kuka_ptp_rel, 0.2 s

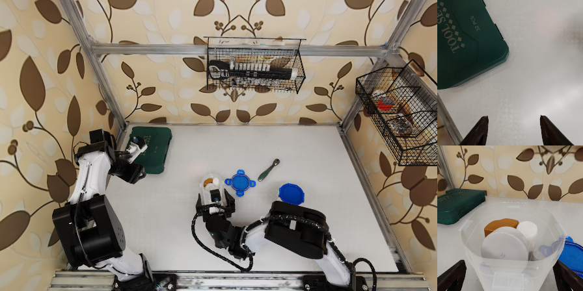R joints 70 127 55 56 58 13, 288 93 91, 97 21 -13, 21 -98 -1, 93. L joints 20 90 73 -56 20 47, 340 370 163, 40 -23 -89, -50 -87 0, 59. Camera -134 67 885, 64 1 -77, 1 -100 0

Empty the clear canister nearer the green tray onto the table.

R: PTP_REL {A1 -0.90, A2 0.54, A3 0.65, A4 0.13, A5 -0.88, A6 -0.37}
R: GRIP(93.6)
L: GRIP(57.5)
